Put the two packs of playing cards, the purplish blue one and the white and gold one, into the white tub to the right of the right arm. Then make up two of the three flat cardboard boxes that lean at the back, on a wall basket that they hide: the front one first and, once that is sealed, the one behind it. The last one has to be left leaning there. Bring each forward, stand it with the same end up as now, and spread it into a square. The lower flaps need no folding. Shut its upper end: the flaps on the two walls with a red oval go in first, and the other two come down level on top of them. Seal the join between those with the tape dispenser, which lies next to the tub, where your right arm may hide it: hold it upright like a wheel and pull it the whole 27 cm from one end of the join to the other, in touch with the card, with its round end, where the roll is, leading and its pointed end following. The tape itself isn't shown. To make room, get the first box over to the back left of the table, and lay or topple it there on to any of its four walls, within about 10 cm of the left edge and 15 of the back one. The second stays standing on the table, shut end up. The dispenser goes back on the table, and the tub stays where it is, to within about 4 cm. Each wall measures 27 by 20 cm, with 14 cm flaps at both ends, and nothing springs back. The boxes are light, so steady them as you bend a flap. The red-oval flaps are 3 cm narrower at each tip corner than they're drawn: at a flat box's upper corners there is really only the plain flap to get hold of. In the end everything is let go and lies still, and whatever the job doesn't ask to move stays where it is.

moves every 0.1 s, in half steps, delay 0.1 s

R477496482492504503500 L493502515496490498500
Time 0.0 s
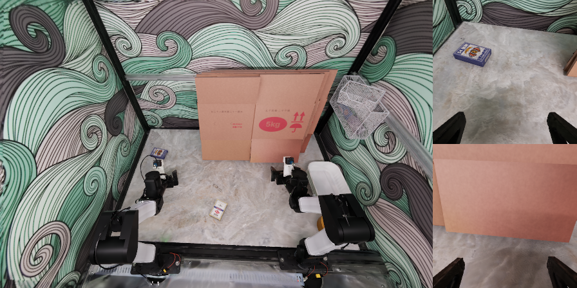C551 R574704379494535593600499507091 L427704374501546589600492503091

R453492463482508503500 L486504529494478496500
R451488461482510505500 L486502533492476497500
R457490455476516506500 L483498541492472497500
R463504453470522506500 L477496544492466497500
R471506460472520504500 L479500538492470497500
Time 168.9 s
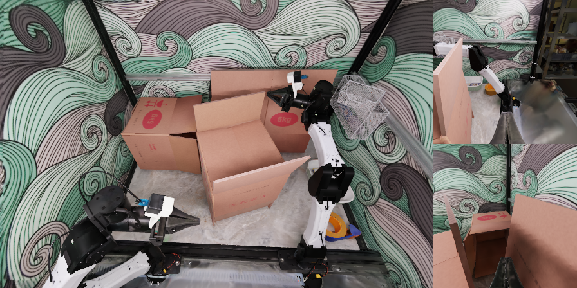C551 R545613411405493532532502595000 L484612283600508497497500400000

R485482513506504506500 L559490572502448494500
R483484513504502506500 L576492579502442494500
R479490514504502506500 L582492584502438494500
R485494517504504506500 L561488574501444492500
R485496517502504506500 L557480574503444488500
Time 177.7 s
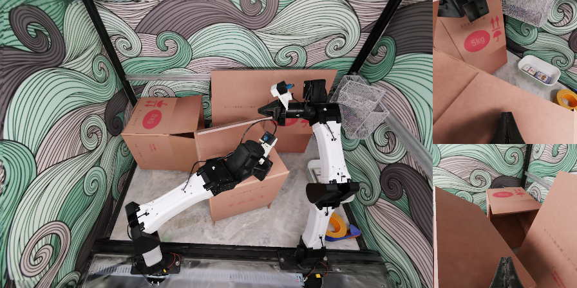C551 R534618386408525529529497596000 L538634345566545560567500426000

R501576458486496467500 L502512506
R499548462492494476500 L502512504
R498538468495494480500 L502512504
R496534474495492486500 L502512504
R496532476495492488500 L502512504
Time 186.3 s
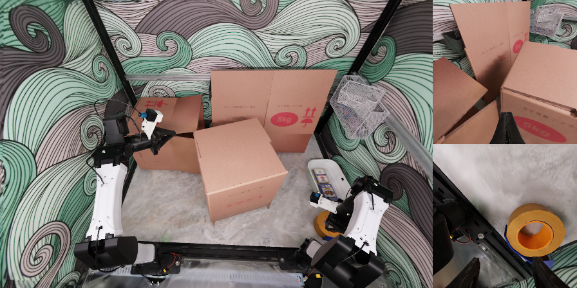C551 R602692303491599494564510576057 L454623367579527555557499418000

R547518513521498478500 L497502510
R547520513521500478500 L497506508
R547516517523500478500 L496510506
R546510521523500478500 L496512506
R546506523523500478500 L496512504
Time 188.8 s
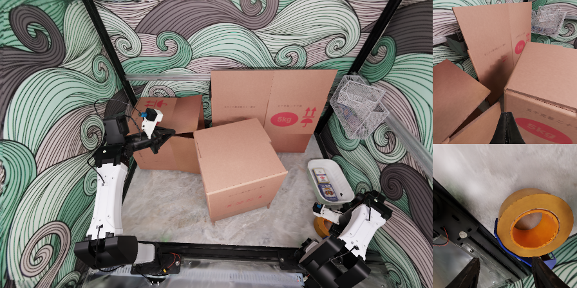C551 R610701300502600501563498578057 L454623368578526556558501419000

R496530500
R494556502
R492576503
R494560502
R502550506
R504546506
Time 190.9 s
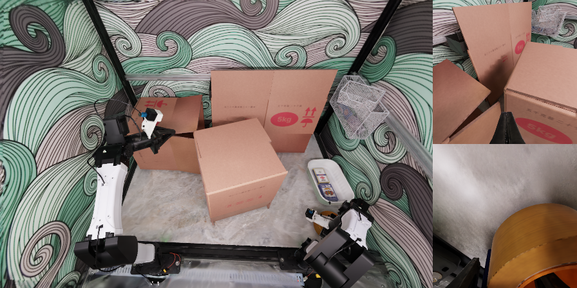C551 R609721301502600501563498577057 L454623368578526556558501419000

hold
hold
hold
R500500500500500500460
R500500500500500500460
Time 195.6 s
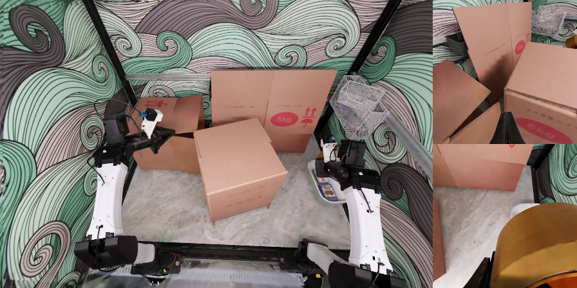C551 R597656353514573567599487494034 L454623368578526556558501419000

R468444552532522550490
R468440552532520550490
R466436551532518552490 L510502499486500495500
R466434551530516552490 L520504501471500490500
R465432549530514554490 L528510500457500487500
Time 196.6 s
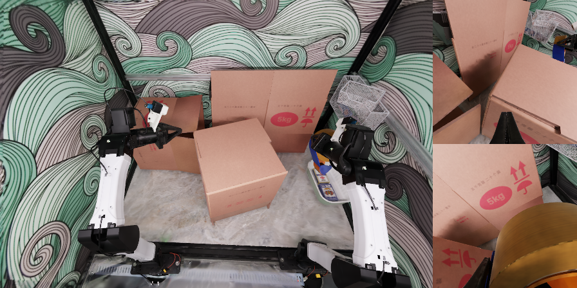C551 R588633366500549587585546473034 L461622368583532547555473421000

R458422535526502558490 L528532496437494486500
R456422533526500558490 L530530494437494486500
R458420531526498558490 L528532492437494486500
R456420527524496558490 L528528492437494486500
R454418525524494560490 L528526494439496486500
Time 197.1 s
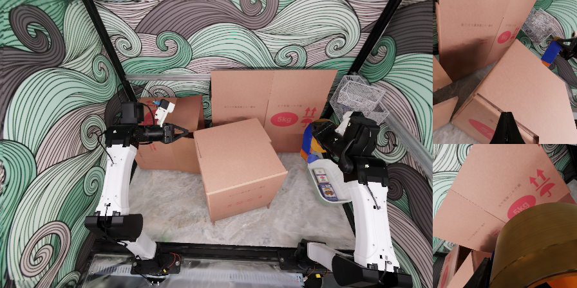C551 R583620370492535593564574478034 L466624368585537536552444436000

R453414521524492560490 L531524492439496484500
R451414518522490561490 L533524490439498484500
R449414516520488561490 L533522488437498482500
R432422507518488557490 L531518488441498482500
R418432500516488551490 L529518488443498484500
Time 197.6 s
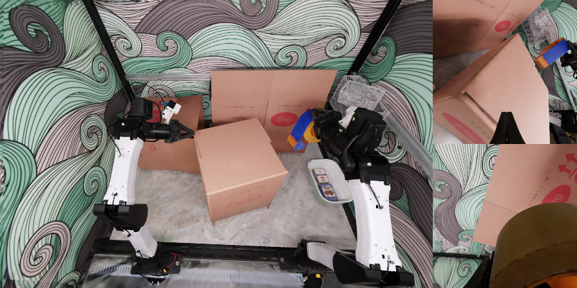C551 R576606371483520597535593487034 L472627368588540526547422459000

R422448498513490543490 L525514488453500487500
R427458491510496533490 L523512490457500487500
R431464487508502528490 L523512490459500489500
R422468481508504522490 L523514490457500487500
R449470486509506517490 L520512493465500490500
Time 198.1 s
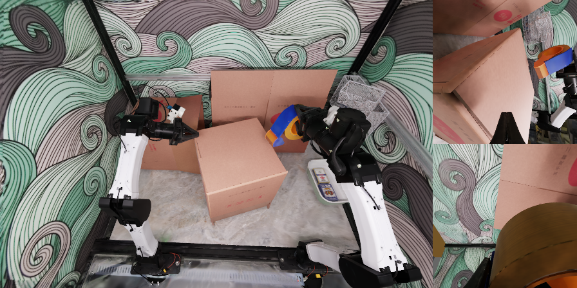C551 R558602370471514595516598491034 L476628368591538518541411479000

R457472485509510515490 L520512493465500490500
R453472483509510515490 L520512495465500490500
R434474481507510516490 L524512494461502489500
R449476486507506514490 L518512495467502492500
R455478491507510514490 L512510495475502494500
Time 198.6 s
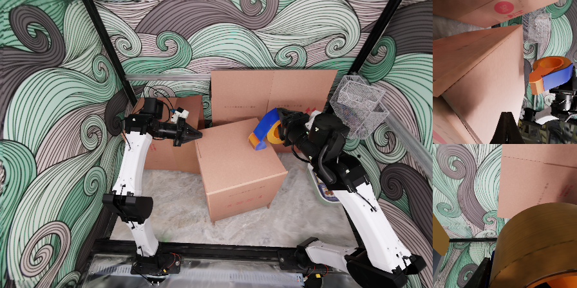C551 R543601364469512594511599491034 L479628367593536512536407495000

R448484498505512512490 L508508493484502497500
R425490495503510512490 L506508494488502497500
R440492500503506510490 L506508494490502499500
R446494502503508510490 L506510496492502499500
R444492496505510510490 L506510496492502499500
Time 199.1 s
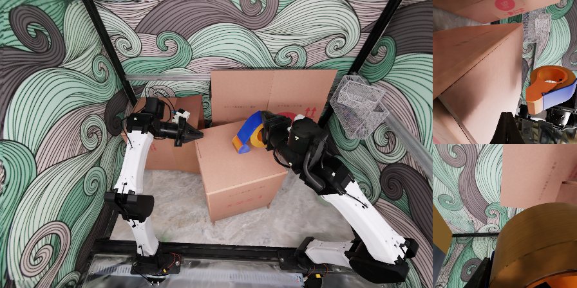C551 R530600361470511595508599491034 L480628367593535510535406500000

R425488489505508510490 L504510498494502498500
R435490493505504510490 L502510500
R440496498503508508490 L500510500
R437498494503508508490 L500506502
R423494489503508508490
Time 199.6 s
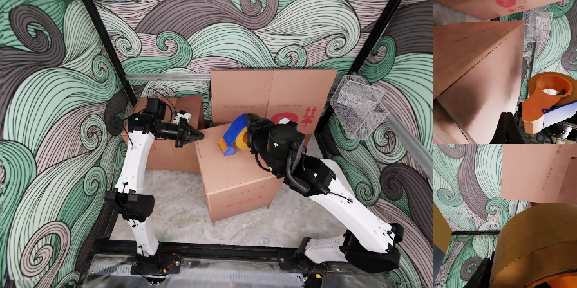C551 R518600358472510595506599492034 L481629367594534508534406503000

R435498491503504508490
R435502495500506506490
R433504493500506504490
R419502488500506504490
R433508489
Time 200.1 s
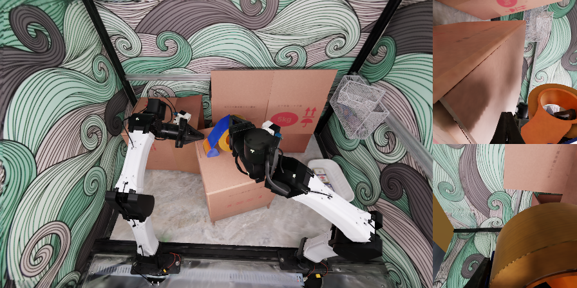C551 R504598355472508596504600493034 L481630367594534508534406503000

R431516489
R431520489498506502490
R423516487498506502490
R431522487
R439528490
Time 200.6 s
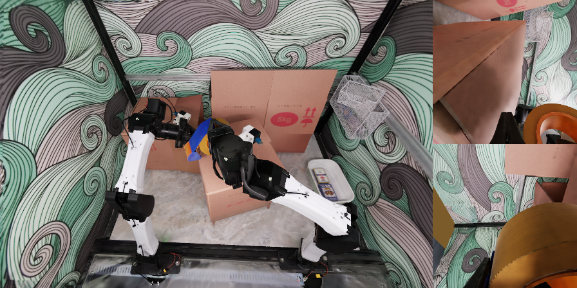C551 R489598351472506596502600494034 L481630367594534508534406503000

R451530493498504496490
R455526493
R457526493
R462526495
R466524494
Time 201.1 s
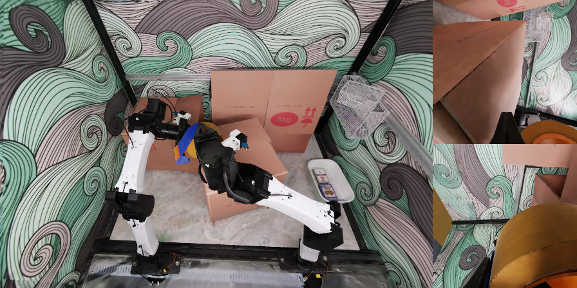C551 R481600350473507596502600494034 L481630367594534508534406503000

R470522496
R470522496
R470524496
R468526496
R472526496
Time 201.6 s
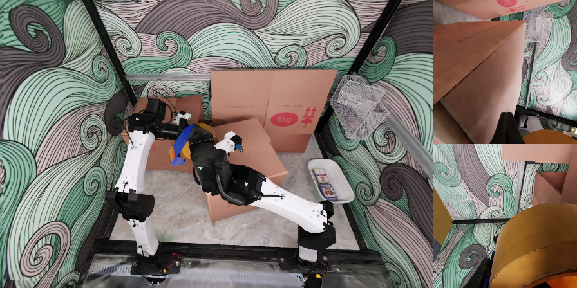C551 R478601349474506596502600494034 L481630367594534508534406503000

R478524498
R482524499
R486520499
R486520499
R486522499
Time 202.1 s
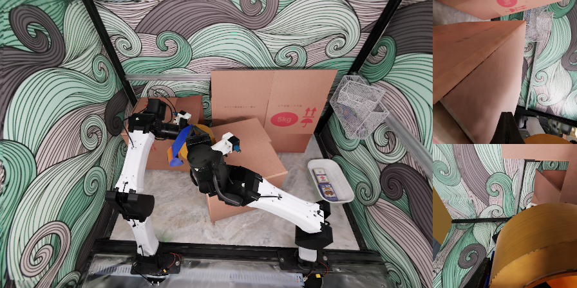C551 R477601349474506596501600494034 L481630367594534508534406503000

R486522499498500494490
R488520499
R494514500
R500506500
hold
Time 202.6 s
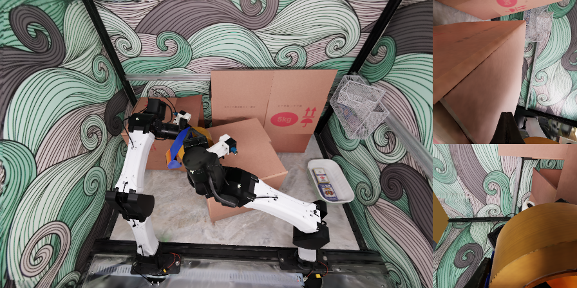C551 R474604348474507596503600493034 L481630367594534508534406503000

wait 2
R500520500 L498518500500504502500
R500538502 L498536500500510502500
R502550500 L496556506498510502500
R510534497503500508490 L495566514496508500500
R506532500 L495550508
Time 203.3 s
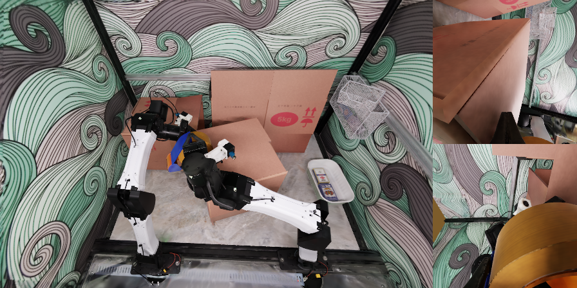C551 R474609348474507596502600494034 L481634367594534505534406500000

R500530502498498494490 L494536506
R515532507495498488490 L492536507497498508500
R531534512495498486490 L493538509495496510500
R551534516495498486490 L493538509495496512500
R572534521495498482490 L493538509495494512500
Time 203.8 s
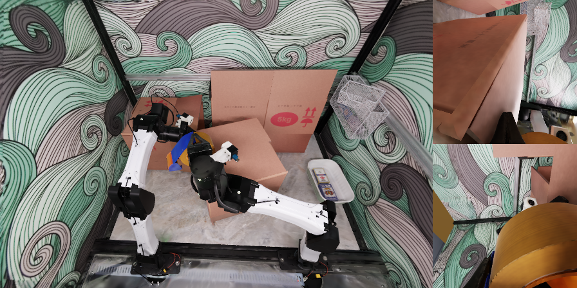C551 R476609348472503596494600495034 L481634367596529502529404498000

R590534528496502478490 L492536507495494514500
R603536533496508474490 L492534507493494515500
R601538533496508472490 L493534509491494515500
R590540530496504470490 L493534509491494515500
R588540530494502470490 L493534509491494515500
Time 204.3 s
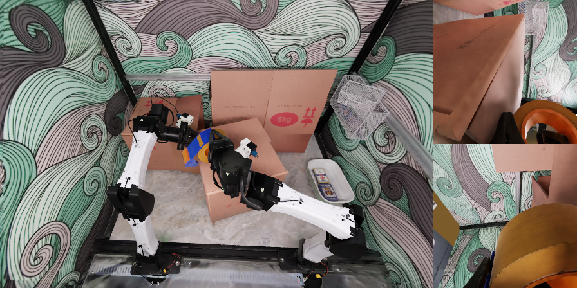C551 R492609352471502596491599495034 L481634367596528502528404496000

R588540530494502472490 L493534509491494515500
R590542530494504472490 L493534509491494515500
R590540528494502472490 L493534509491494515500
R588542528494502472490 L493534509491494515500
R588542528494502472490 L493534509491494515500
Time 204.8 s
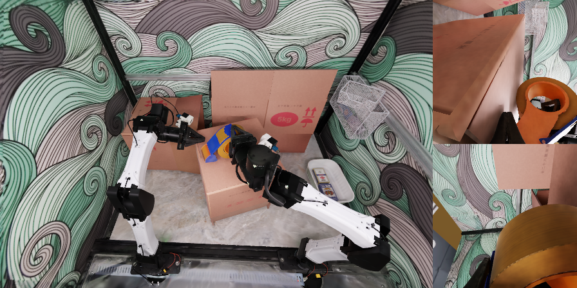C551 R509609356472502596492600496034 L481634367596528502528404496000

R584540526494500474490 L493534509491494515500
R584542526494500474490 L493534509491494515500
R584544526492500474490 L493534509491494515500
R580542524492498476490 L493534509491494515500
R578542525490498477490 L493534509491494515500
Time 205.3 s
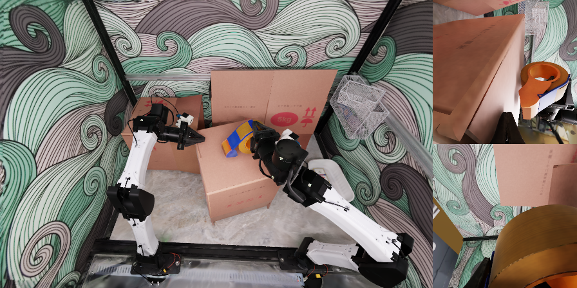C551 R526609361474501596493600497034 L481634367596528502528404496000

R576544523490498479490 L493534509491494515500
R576544523490496479490 L493534509491494515500
R574542521491496481490 L493534509491494515500
R574542523491496481490 L493534509491494515500
R572542523491496481490 L493534509491494515500
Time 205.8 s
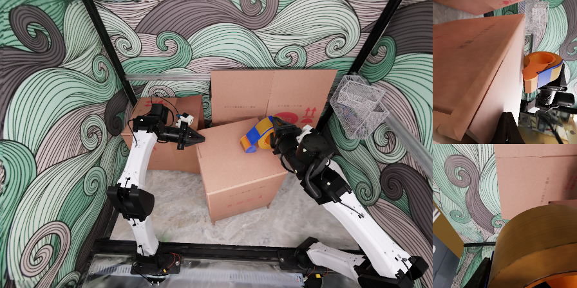C551 R543609365475501597495600498034 L481634367596528502528404496000

R570540523489494481490 L493532509491494515500
R570536523491492483490 L493534511491494515500
R574534523491494483490 L493534511491494515500
R578532523491498481490 L493534511493494515500
R578526523493498480490 L493532511493494515500
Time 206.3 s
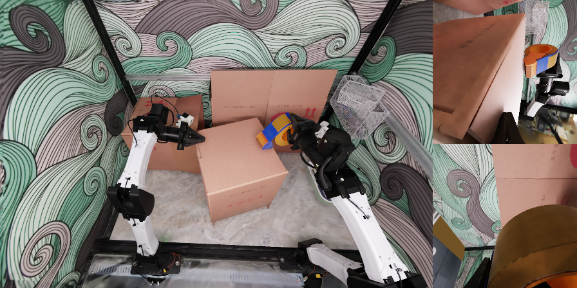C551 R559610369474502596495600497034 L481634367596528502528404496000

R578522525493498480490 L493534511491494515500
R576510527493498482490 L492504503491490515500
R564494524493494486490 L494474498489486515500
R553474518497490490490 L495446492489482513500
R526462504503488492490 L497446490492486505500
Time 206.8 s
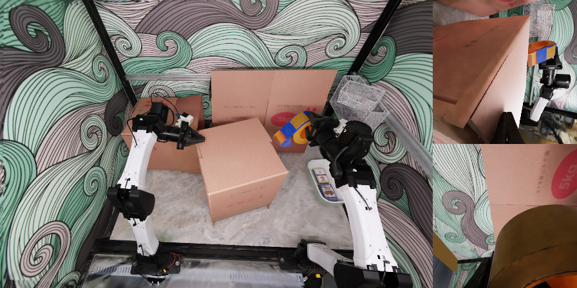C551 R577614375480511597498599489034 L481634368594534505534406498000

R505474492506486477490 L501452486494492496500
R497498484505488462490 L505462484495498492500
R501520484500490448490 L507460483499502490500
R509532485500494440490 L507458483503504488500
R515538483498496438490 L509456483505504488500
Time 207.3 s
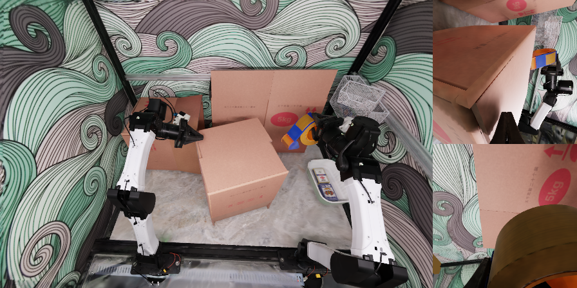C551 R582617376480519596513598483034 L479633368591540509540408505000

R521544482495496436490 L509460485503504488500
R517524483499496452490 L509462485505504488500
R515516483501496454490 L507466485505506490500
R513512481501494456490 L505478488503504492500
R511512481501494458490 L503482490504504494500
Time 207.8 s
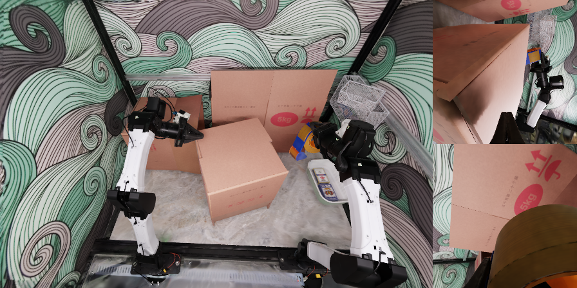C551 R585628375486532594540588475034 L480629367593537509536407504000

R507504485502494468490 L502494496
R507502485504494472490 L502498496
R507498487504494474490
R507498487504492474490
R507496487504494476490
